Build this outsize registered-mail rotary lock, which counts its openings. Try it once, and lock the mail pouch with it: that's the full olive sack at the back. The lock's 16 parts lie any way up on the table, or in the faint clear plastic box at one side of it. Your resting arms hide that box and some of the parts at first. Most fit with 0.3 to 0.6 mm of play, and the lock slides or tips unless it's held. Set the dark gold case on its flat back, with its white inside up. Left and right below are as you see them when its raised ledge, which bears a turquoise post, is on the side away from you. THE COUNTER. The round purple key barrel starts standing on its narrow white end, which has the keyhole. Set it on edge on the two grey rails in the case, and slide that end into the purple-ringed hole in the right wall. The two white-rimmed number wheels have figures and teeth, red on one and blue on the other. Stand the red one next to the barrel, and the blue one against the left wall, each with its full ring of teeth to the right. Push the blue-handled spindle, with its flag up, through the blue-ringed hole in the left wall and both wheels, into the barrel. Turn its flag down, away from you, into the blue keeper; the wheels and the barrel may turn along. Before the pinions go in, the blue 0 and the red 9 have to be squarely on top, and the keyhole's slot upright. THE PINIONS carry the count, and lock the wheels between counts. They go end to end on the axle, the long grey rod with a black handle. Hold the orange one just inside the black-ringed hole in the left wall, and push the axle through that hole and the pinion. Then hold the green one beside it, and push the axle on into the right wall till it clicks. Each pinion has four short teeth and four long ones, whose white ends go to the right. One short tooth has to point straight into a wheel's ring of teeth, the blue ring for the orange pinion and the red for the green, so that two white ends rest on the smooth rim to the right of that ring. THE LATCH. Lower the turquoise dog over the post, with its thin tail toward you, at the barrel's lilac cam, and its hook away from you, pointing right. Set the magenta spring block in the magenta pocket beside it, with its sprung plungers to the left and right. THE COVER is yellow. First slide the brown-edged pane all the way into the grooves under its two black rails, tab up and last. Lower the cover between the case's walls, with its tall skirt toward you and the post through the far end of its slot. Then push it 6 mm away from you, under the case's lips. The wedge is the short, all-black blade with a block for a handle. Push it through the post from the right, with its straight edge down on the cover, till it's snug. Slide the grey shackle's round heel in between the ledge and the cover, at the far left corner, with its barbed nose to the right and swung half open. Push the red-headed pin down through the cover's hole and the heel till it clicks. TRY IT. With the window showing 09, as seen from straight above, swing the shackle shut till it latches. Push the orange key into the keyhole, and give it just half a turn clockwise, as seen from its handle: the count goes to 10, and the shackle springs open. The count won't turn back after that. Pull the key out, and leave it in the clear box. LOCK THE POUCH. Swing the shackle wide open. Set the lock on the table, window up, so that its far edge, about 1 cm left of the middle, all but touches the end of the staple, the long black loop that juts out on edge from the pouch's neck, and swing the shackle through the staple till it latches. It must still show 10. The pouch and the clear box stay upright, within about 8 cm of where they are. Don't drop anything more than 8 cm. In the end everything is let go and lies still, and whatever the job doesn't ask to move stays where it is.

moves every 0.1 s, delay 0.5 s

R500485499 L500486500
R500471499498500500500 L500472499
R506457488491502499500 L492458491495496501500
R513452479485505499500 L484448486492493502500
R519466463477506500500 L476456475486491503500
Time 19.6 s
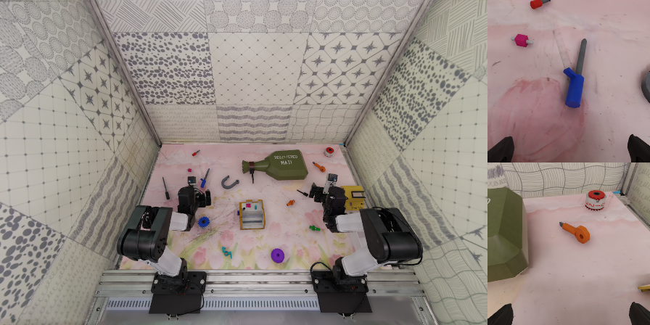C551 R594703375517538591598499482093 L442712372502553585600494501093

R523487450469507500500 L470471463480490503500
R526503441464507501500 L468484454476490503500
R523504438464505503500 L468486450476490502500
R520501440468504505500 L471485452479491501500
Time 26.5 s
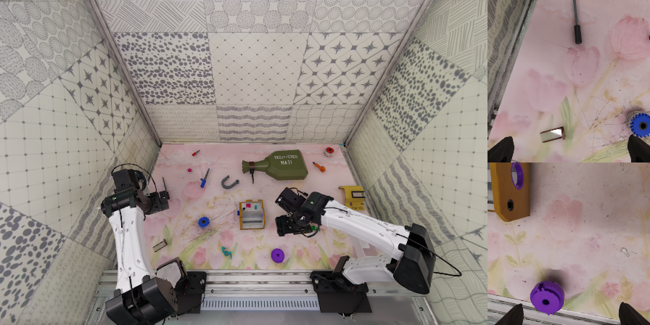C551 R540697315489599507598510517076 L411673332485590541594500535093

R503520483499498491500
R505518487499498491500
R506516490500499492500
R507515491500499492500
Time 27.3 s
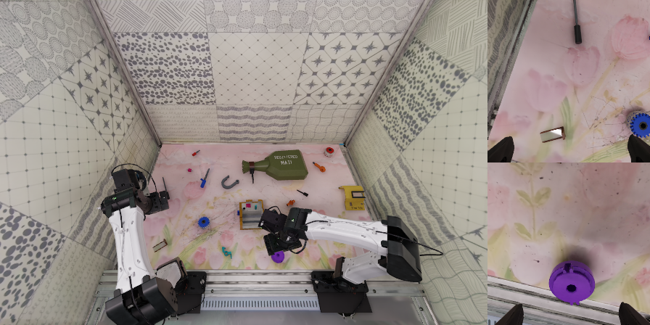C551 R532703303494600502596505526076 L411673332485590541594500535093

R510512496501500493500
R510510498501500494500
R511510499501500494500
R512510499501500493500
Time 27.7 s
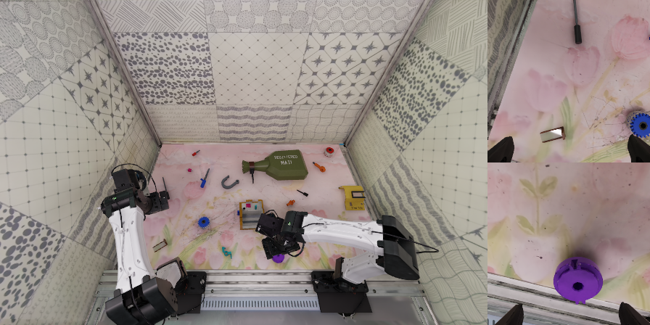C551 R531705300496600501596504528076 L411673332485590541594500535093

R512510499501500493500
R510509499501500494500
R508506499500500495500
R505503499
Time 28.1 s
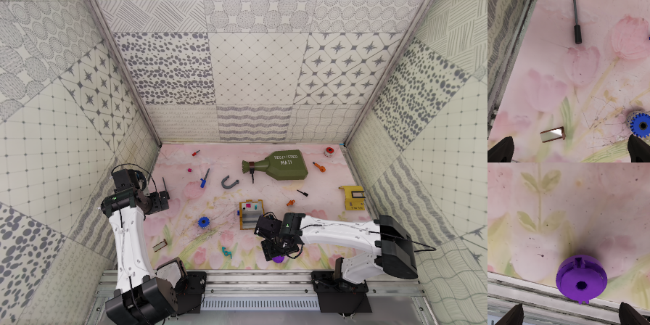C551 R530705300496600501596503529076 L411673332485590541594500535093

R504501499
R503500499
R502500499
hold
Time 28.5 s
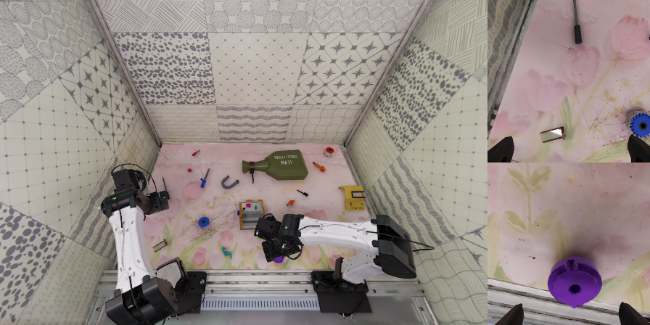C551 R532707300501600502596499529076 L411673332485590541594500535093

hold
hold
hold
hold
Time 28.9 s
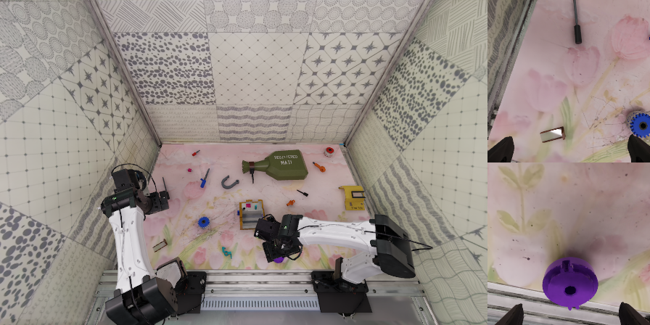C551 R533708300502600502596497529076 L411673332485590541594500535093

R499506500500499501500
R499511500
R499515501499498502500
R496514502499498503500
R493511503500498504500
R492509502500498504500
R492509502500499504500
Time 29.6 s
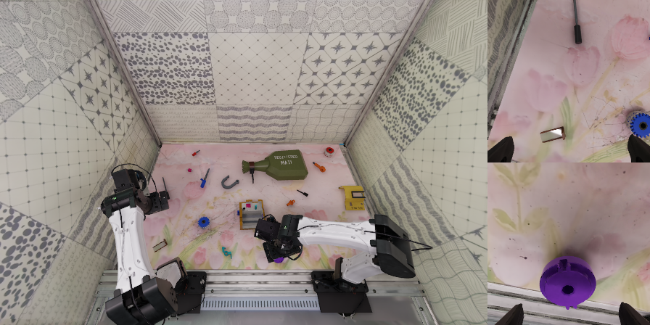C551 R534709299504600501596496529076 L411673332485590541594500535093

R493508502500499504500
R493507502500499503500
R493506502500499503500
R494504502500499503500
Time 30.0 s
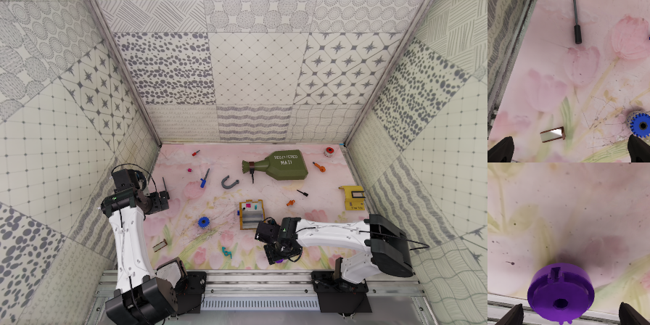C551 R535713299504600501595496530076 L411673332485590541594500535093

R495503501500499503500
R495501501499499503500
R495501501499499503500
R495500501499499503500
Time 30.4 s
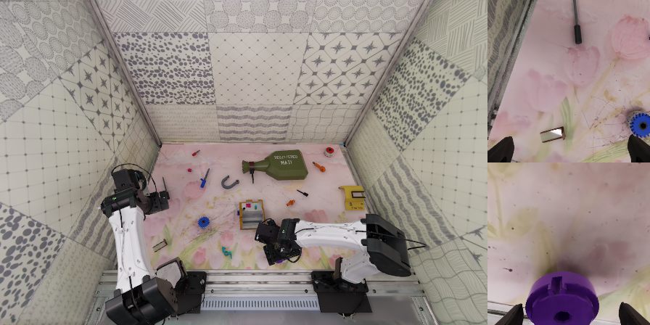C551 R534715299504600501595496530076 L411673332485590541594500535093

R495500501499499503500
R496500501
R497500501
hold
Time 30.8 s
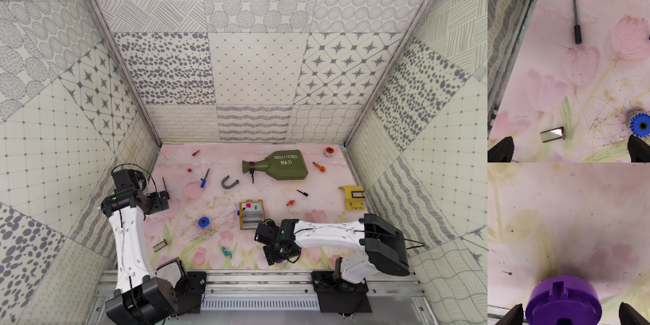C551 R534716299504600501595496530076 L411673332485590541594500535093

hold
hold
hold
hold
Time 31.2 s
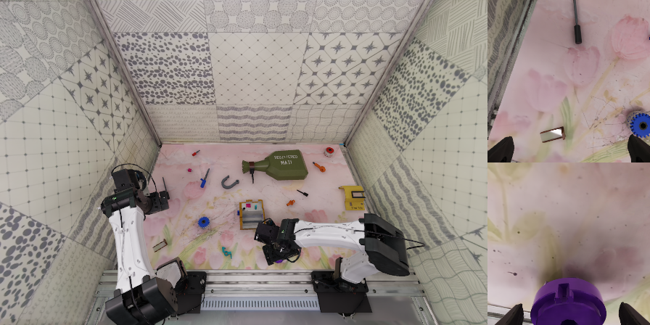C551 R533716299502600501595498531076 L411673332485590541594500535093

R501500500501500500460
R501500500501500500460
R501500500501500500460
R501500500501500500460
R500500500501500500460
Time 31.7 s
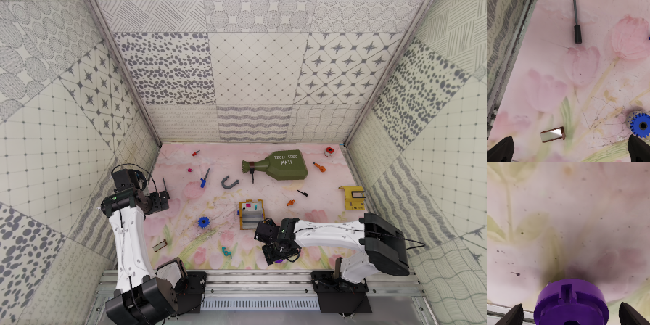C551 R533716299501600500595499531076 L411673332485590541594500535093

R500500500501500500460
hold
hold
hold
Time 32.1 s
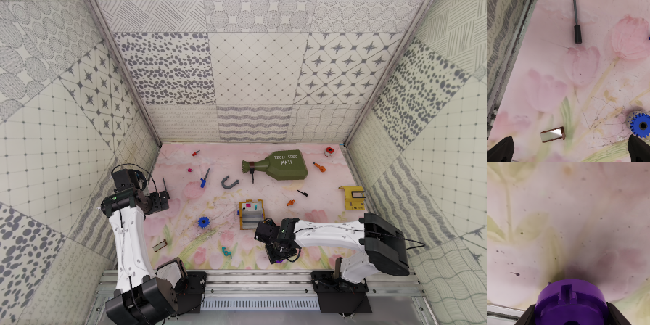C551 R533716299501600500595499531054 L411673332485590541594500535093

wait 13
R501497501 L515500505502499495480
R501494500 L529500510504497490480
R500492499 L539500514505497486489
R499482497 L544500514505495482500
R499471496 L546500513505493480500
R497464495497500502490 L545500512504493480500
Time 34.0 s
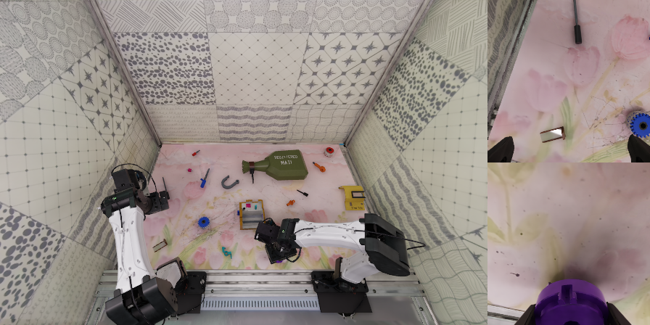C551 R533716299501600501595499531054 L411673332485590541594499535084

R491463508499503507490 L546500512503493479500
R491468519501505510490 L546501512501492479500
R490473525502506511490 L544503512500493479500
R487474531503507513490 L544504512498493479500
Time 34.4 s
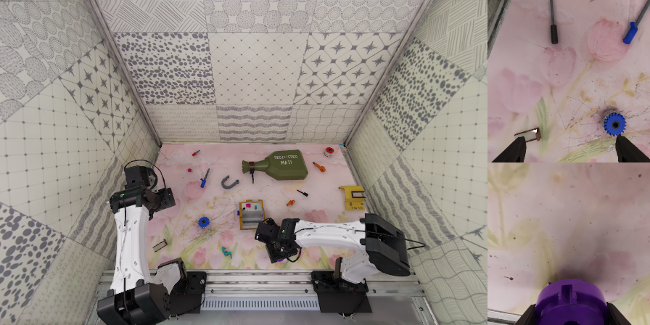C551 R534714301503600503595496531054 L423673336496590544592486536074

R481473534505506515490 L544504513497493479500
R478473536506506517490 L544503512496494480500
R475471538508506518490 L545502513495494479500
R474469540509506519490 L545501513494494479500
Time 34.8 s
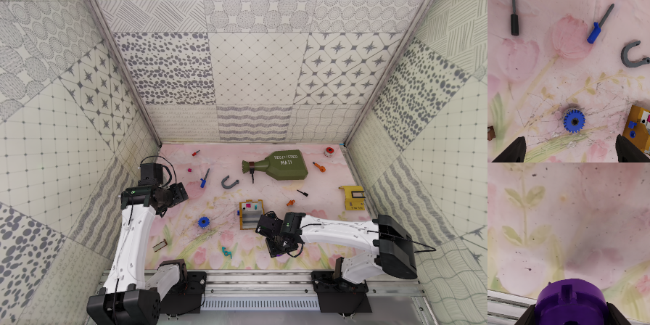C551 R533706306497600507597501525054 L437672341510587548587469539074

R473469540509505519490 L544499513495494480500
R473467542510505520490 L545496514494495480500
R472466543511505520490 L545493515494495480500
R472467541511505519490 L544493515493496481500
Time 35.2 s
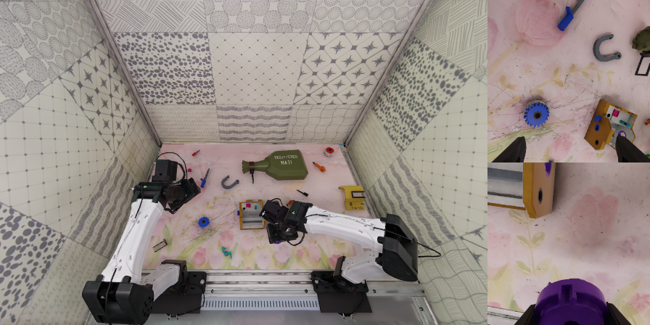C551 R531702316489599513598509515054 L449673345523586545578455544074

R471465543512505520490 L545495513492497481500
R470466545512506520490 L546495512490497481500
R472467545512507519490 L544495511490497482500
R471467547513507519490 L545495511489498483500
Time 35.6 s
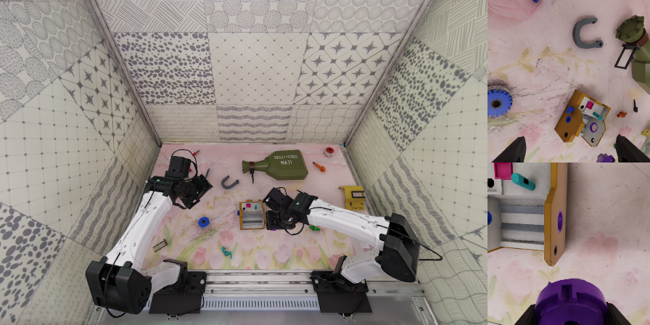C551 R528697328479595523598520507054 L462674349536584541567446551074

R471466548513507519490 L545495510487498483500
R472466547513507518490 L544495509487499484500
R471463549514508518490 L544496509486499484500
R472463548515507518490 L543496507485499485500
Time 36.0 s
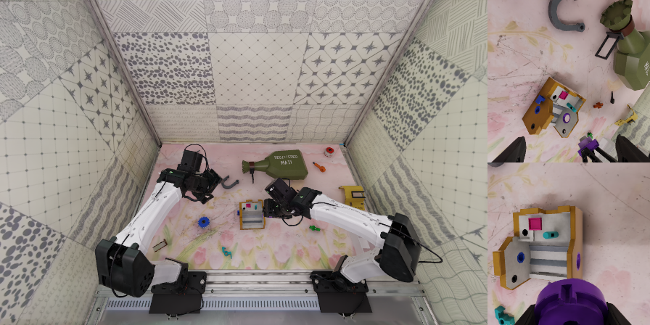C551 R524691340470589535595531502054 L474674353548580535556441559074

R473464545514507518490 L540496506486500487500
R477467537512505515490 L531496502489500490500
R480471526509502512490 L527497500489501491500
R483474517507500510490 L524498499490501492500
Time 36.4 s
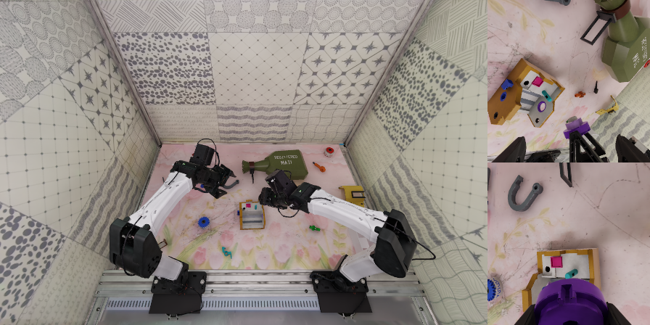C551 R520687351465581546591541497054 L486673358558577528546441567074

R486478513506499509490 L523499499490501493500
R486480511505498508490 L521501497490502494500
R487480510505498508490 L518500497491502495500
R487481509504498507490 L516500496492502496500
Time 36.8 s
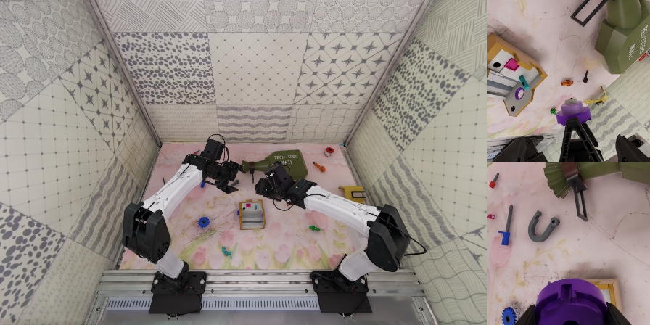C551 R517684360463574556587548494054 L496672361565573521539444573074

R488483508503498507490 L515501495492502496500
R490488505502498505490 L515502493492502496500
R494495501501498503490 L515503494491502497500
R497501499 L512503493493502497500
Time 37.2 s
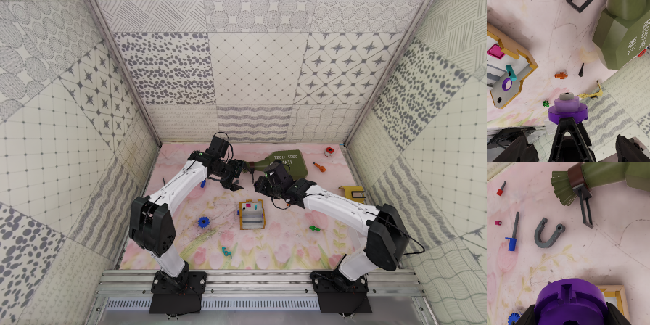C551 R516682361462572558586550494054 L501672363569571517536447577074

R499503498 L509502493494502498500
R500503499 L506503491495502499500
R501503499 L506503492495502499500
R501502499 L505503492496502499500
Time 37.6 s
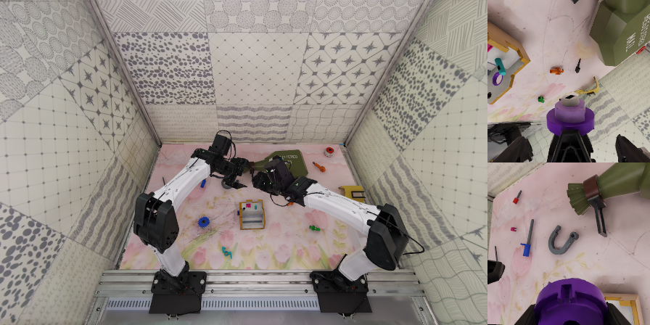C551 R513678364457568560583555497054 L504672364570569514534449579074

R501502499 L505503492496502499500
R501502499 L505503493496502499500
R501502499 L503503495497502500500
R501502499 L501503497
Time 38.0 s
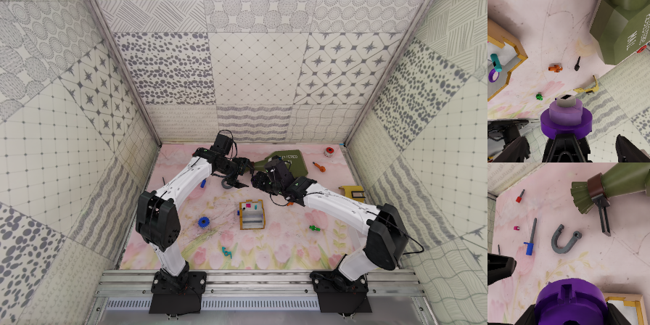C551 R513678364456568559583556497054 L505671365571569514534449579074

R501502499
R501502499
R501502499
R501502499
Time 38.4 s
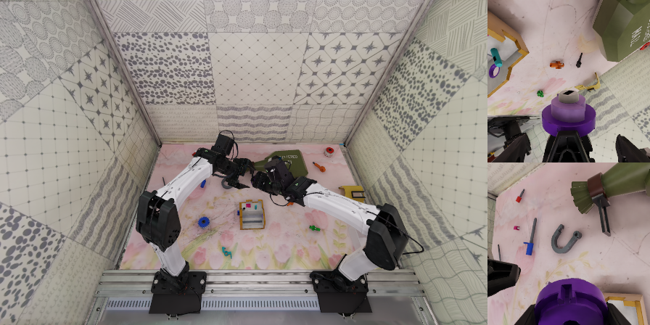C551 R513678364456568559583556497054 L506672363572569510535452580074

R501502499
R501502499
hold
hold
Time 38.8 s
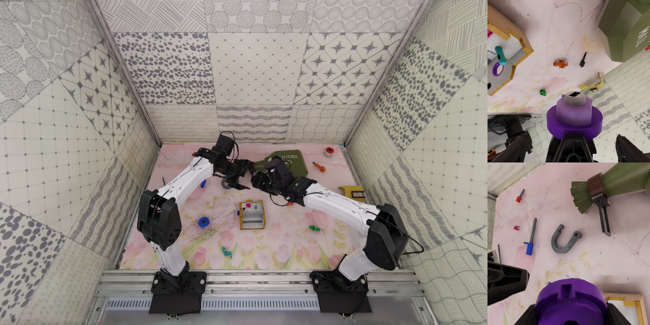C551 R513678364456568559583556497054 L506672363572569509535453581073

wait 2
L505503501
L509507502
L512510503
L511512505
L507512506
L505513506
L505513505
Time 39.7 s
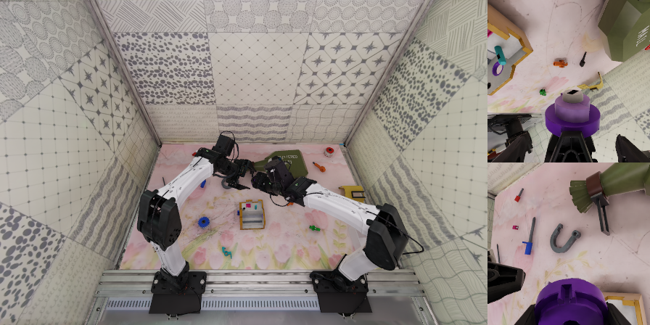C551 R513678364456568559583556497054 L507672362572569509536452580073

L505515505
L504516504500498502500
L503517504500497502500
L503517504499497502500
